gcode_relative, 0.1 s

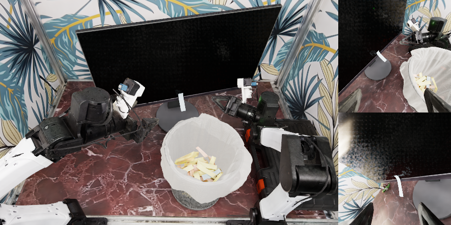R 393 -180 231, 55 83 -5, 55 -41 -73, 63. L 219 65 361, 65 -65 -39, -71 -71 0, 92. Camera -208 -12 867, 65 1 -76, 1 -100 0

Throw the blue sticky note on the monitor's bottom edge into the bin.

T1 G91 G1 X2.4 Y4.9 Z-11.9 A1.0 B0.6 C-0.4 S64.6
T2 G91 G1 X0.0 Y0.0 Z0.0 A0.0 B0.0 C0.0 S92.3
